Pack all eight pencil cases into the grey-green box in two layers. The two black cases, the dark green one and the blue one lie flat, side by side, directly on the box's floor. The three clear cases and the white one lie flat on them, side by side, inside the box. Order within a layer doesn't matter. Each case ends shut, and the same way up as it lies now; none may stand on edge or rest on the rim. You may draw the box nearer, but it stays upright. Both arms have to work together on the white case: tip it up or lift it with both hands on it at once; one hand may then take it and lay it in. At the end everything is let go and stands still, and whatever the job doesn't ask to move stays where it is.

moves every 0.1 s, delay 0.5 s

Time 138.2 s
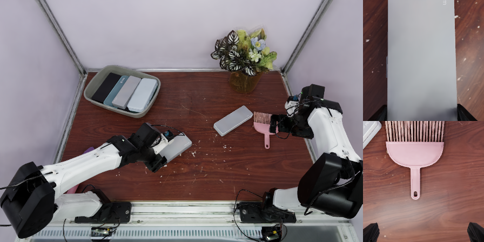C558 R601679348505597525598500482095 L476692329536590524563496422069

L485483530500499495490
L484484530500499495490
L484484531500499495490
L483485532500499495490
L484485530500499495490
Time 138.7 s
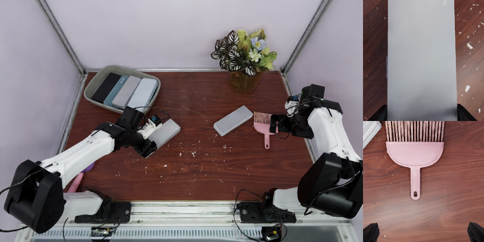C558 R601679348505597525598500482095 L465689342535590526569495428069

L483486531501498495490
L483486532501498495490
L484486531501498495490
L483486533501497495490
L482487533501497494490
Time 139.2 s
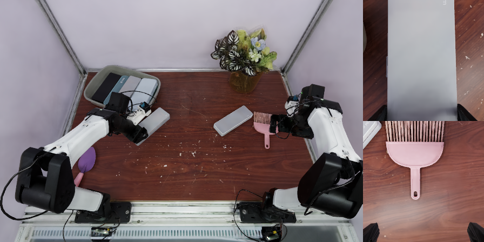C558 R601679348505597525598500482095 L455687356533590528574493433069

L483488532500497494490
L481489533500497495490
L482489533501497495490
L483489531501497495490
L481490531501496494490
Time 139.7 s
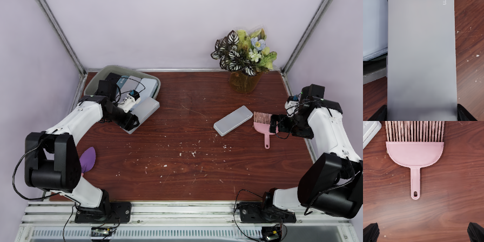C558 R601679348505597525598500482095 L445685368531590530579493440069

L481490533501496494490
L482490532501496494490
L481490533500496495490
L481490532500496494490
L482491531500496494490
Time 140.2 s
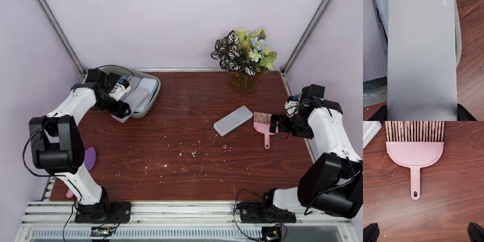C558 R601679348505597525598500482095 L434684382529590533584492446069

L480492530500495494490
L480493530500495494490
L482493529500495494490
L484493526499495494490
L487493521499496494490
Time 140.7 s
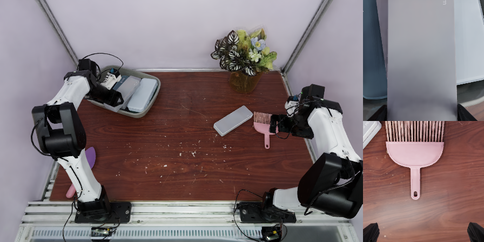C558 R601679348505597525598500482095 L423684396528589535588491453069

L491493518499496494490
L493494513499496494490
L497498509499497494490
L499502506499498494490
L500504505499498494490
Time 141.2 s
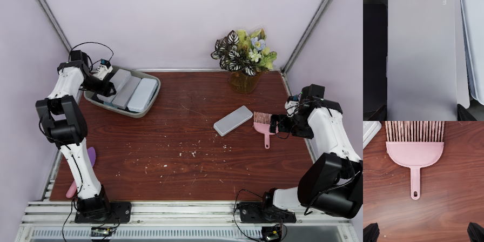C558 R601679348505597525598500482095 L414684408526589538591491459069

L501503506500499494490
L501501507501499495490
L501500507501499495490
L501499507502499495490
L501497506502499495490
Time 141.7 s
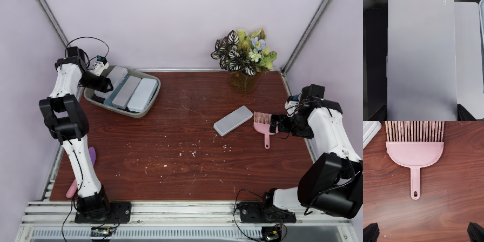C558 R601679348505597525598500482095 L409684414525589538592490463069

L501495505502499495490
L502494505502499495490
L503494505502499495490
L504494505502499495490
L504494505502499495490
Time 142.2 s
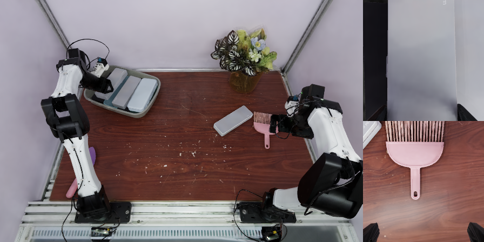C558 R601679348505597525598500482095 L408688415525590536593489464069

L503494504502500496490
L502497502501500497490
L502499501
hold
hold
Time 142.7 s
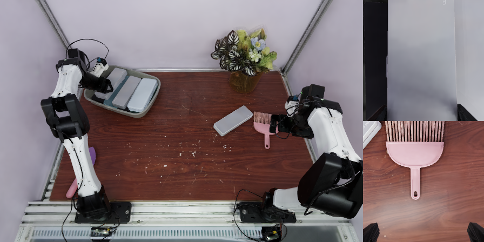C558 R601679348505597525598500482095 L408688415526589537593488464069

hold
hold
hold
hold
L499507500
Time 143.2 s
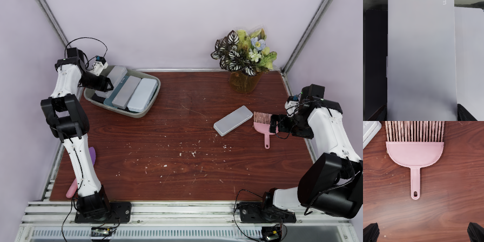C558 R601679348505597525598500482095 L408686416529588538592485465069

L498513500
L498515500
L498518499
L498516501
L498516501
L498514501
L498513501
L498513501
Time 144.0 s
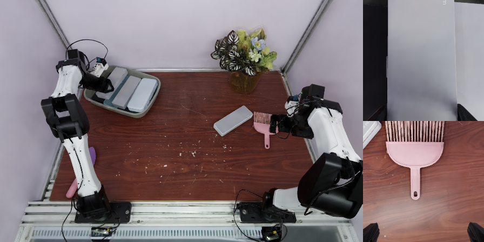C558 R601679348505597525598500482095 L408688416529588538592485465069

L498513501
L498514500
L498512499
L498509500
L498507500
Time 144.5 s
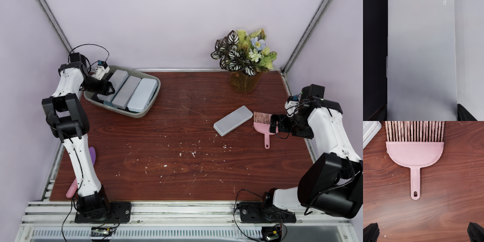C558 R601679348505597525598500482095 L408693416529588538592485465069

L498507499
L498507499
L499505499
L499502500
hold
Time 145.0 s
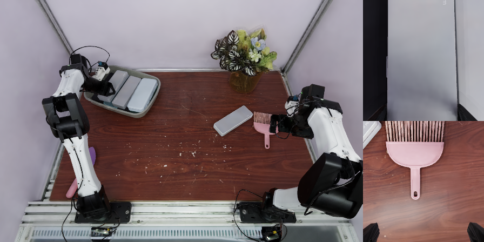C558 R601679348505597525598500482095 L408694416529588538592485465069

hold
hold
hold
L504499498
L508499496
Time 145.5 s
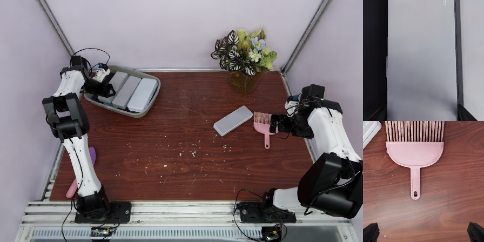C558 R601679348505597525598500482095 L408696416529588538592485465069

L512499495
L514496494
L512496494
L512497494
L508496495
L504496496
L504496496497500499514
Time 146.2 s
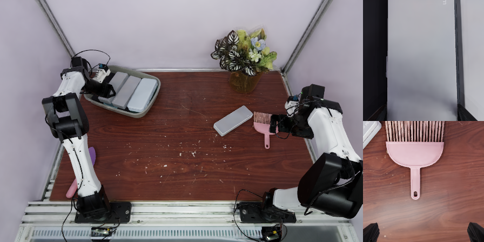C558 R601679348505597525598500482095 L408697416528587539592486465069

L504496496497500499509
L504496496498499499507
L504496498
L504496499
L504496499
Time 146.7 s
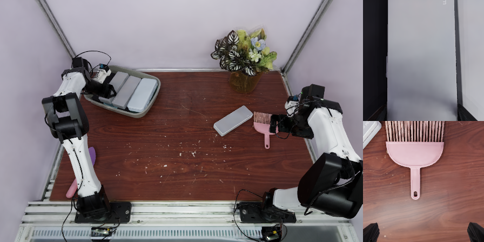C558 R601679348505597525598500482095 L409697416528587540592487464069

L503496499
L503482500
L502469501
L514457498502502500500
L527454493502504500500
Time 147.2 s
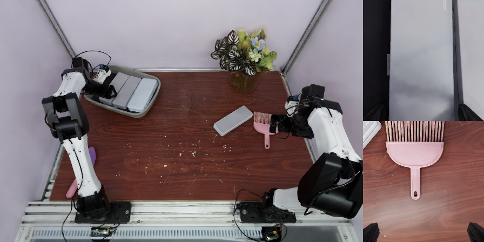C558 R601679348505597525598500482095 L409697415528588539592486465078

L540464486502505500510
L546468485504505500510
L542475486505504500506
L537480490506503501500
L535483494507503501500
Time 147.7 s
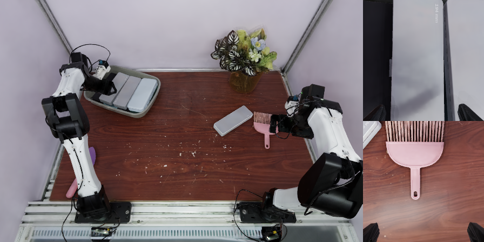C558 R601679348505597525598500482095 L411691415529588538592485465078

L533484495507503501500
L535484495508503502500
L536484496509502502500
L534486495509502502500
L535487496509502501500
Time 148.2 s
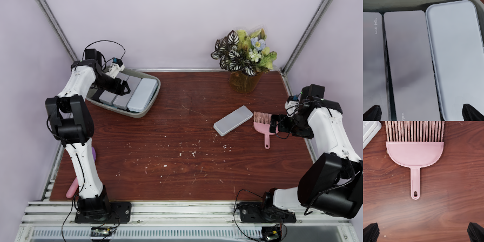C558 R601679348505597525598500482095 L430683409534587535588483457087

L534488497509502501500
L533489498509502501500
L534490497509502500500
L535491497509502500500
L534492497509501500500
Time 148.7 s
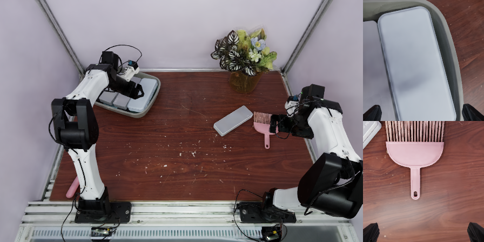C558 R601679348505597525598500482095 L447682404537586535585484450087

L535492498510502500500
L536493498510502500500
L534492499510501499500
L535492499510501499500
L535492499510501499500
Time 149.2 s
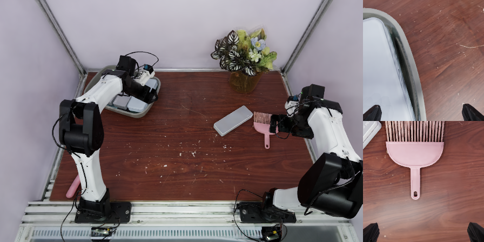C558 R601679348505597525598500482095 L464683399541584535581484443087

L534492500510501499500
L536493499510501498500
L536495499510501498500
L534498499509501499500
L536500499508501499500
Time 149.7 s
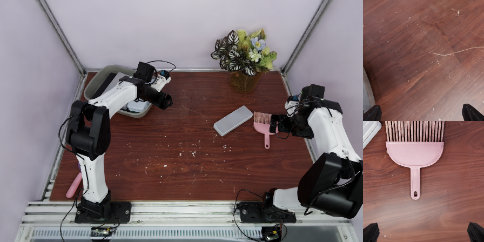C558 R601679348505597525598500482095 L481685394544583535577486437087

L537503499508501499500
L536507500507501499500
L537510501507501499500
L538509502507501499500
L538504504508501499500
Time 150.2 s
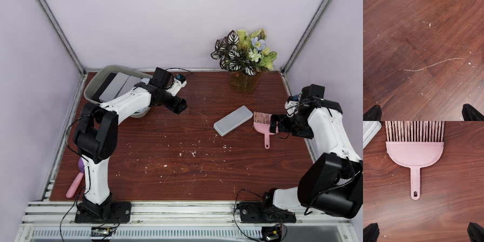C558 R601679348505597525598500482095 L497685390548579537572488432087

L541500505508501498500
L542499505509501497500
L540501505508501497500
L540503503508501498500
L541503503508501498500
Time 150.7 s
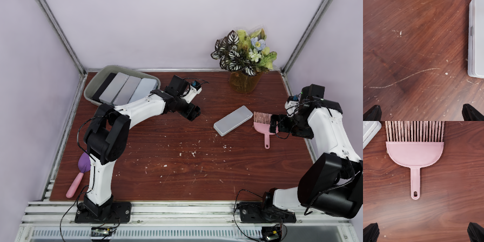C558 R601679348505597525598500482095 L513689384551578536567490427087

L540502503508501497500
L542502502508502497500
L539503503507501497500
L535503504507501498500
L527502505506500498500
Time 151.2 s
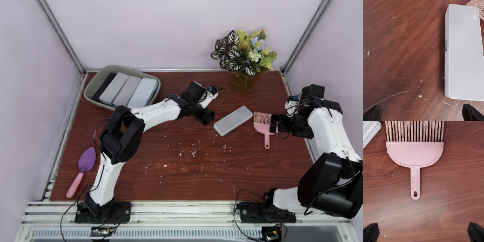C558 R601679348505597525598500482095 L530691380555575536562492422087

L522501506506499498500
L518501507506498498500
L516502507505498499500
L514502507505499499500
L512501507505499499500
